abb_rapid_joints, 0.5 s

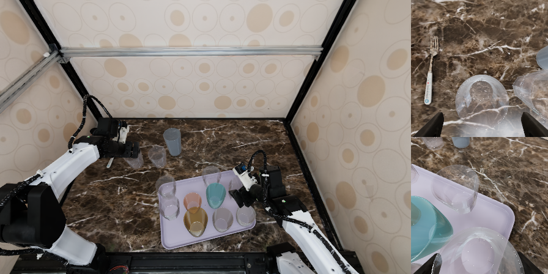R joints 12 53 31 -25 -18 -20, 253 -198 117, 56 45 -70, 62 -78 0, 83. L joints -2 95 73 -36 0 0, 418 281 134, 52 -3 -86, -5 -100 0, 92. Camera -61 -58 798, 64 -1 -77, -1 -100 1
T_ROB_R: MoveAbsJ [12.4,53.4,30.6,-24.7,-18.4,-19.8], vmax, fine, tool0;
T_ROB_R: g_MoveTo 83.5;
T_ROB_L: MoveAbsJ [-2.4,95.4,72.6,-36.2,-0.4,-0.4], vmax, fine, tool0;
T_ROB_L: g_MoveTo 91.9;

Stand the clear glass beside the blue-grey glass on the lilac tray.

T_ROB_R: MoveAbsJ [12.0,54.1,24.6,-17.8,-18.9,-19.9], vmax, fine, tool0;
T_ROB_R: g_MoveTo 78.6;
T_ROB_L: MoveAbsJ [-2.3,102.0,68.8,-27.5,-0.2,-0.4], vmax, fine, tool0;
T_ROB_L: g_MoveTo 93.2;
